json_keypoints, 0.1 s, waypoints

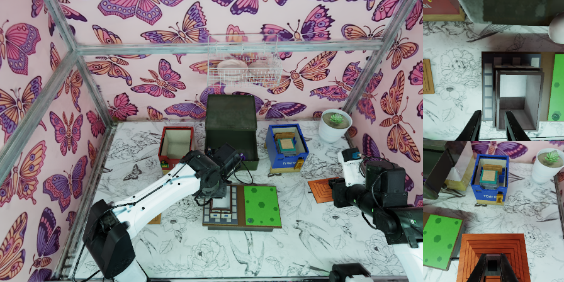R 234 -281 274, 74 10 -67, 14 -99 0, 16. L 261 81 184, 30 -2 -95, -4 -100 0, 26. Camera -123 71 906, 64 0 -77, -1 -100 -1
{"right": {"points": [145.3, -292.8, 353.6, 231.5, -262.8, 273.6, 236.5, -298.4, 273.8]}, "left": {"points": [225.0, 83.0, 298.6, 260.5, 58.1, 184.3, 262.5, 104.2, 184.2]}}

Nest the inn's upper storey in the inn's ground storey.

{"right": {"points": [145.9, -293.1, 354.0, 232.1, -266.0, 273.8, 236.4, -294.8, 273.9]}, "left": {"points": [234.7, 72.3, 278.5, 270.2, 48.2, 164.1, 272.6, 93.9, 164.4]}}
